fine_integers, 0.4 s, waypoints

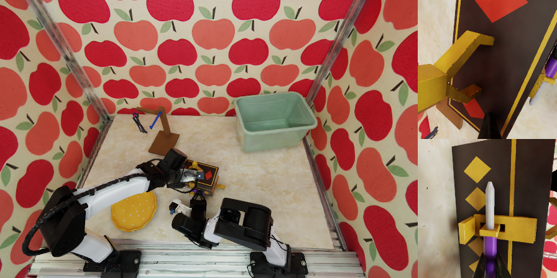R 252 -6 50, 97 -1 -25, 25 -8 96, 12. L 314 63 116, 50 -21 -84, -86 0 -51, 0. Camera -87 -64 885, 61 2 -79, 1 -100 -1
25198,-620,4978,14623,13437,11244,1216,31372,6332,11552,-19312,20502,-7548,0

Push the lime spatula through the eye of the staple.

25156,-603,4968,14641,13416,11259,2512,30899,6693,10872,-19381,20647,-7051,0
